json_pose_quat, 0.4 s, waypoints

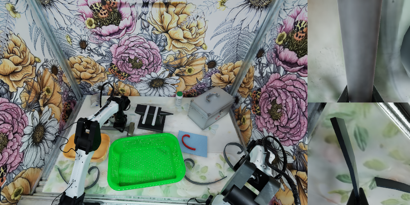R 167 -473 67, -1 -1 -100, -63 78 0, 4. L 442 165 23, -6 2 -100, 100 -5 -6, 26. Camera -117 -58 877, 68 2 -73, 2 -100 -1
{"right": {"position": [0.167, -0.473, 0.067], "rotation": [0.004, 0.331, -0.943, 0.003], "gripper": 0.004}, "left": {"position": [0.442, 0.165, 0.023], "rotation": [0.026, -0.723, -0.690, 0.015], "gripper": 0.026}}

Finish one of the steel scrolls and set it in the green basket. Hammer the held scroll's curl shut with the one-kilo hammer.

{"right": {"position": [0.229, -0.458, 0.162], "rotation": [0.001, 0.467, -0.867, 0.173], "gripper": 0.000}, "left": {"position": [0.457, 0.179, 0.205], "rotation": [-0.122, -0.723, -0.674, -0.089], "gripper": 0.000}}
